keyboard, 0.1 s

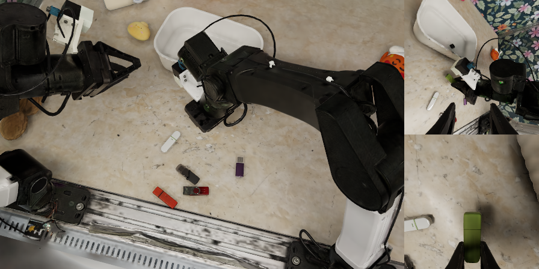R 9 695 346, -18 97 16, 75 4 66, 18. L -129 511 349, 76 49 43, 59 -80 -13, 41. Camera 733, 0 92 40, 100 0 0

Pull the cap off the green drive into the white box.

R> d10 r12 w12 i2 q6 j3 x18 L> d6 f2 w3
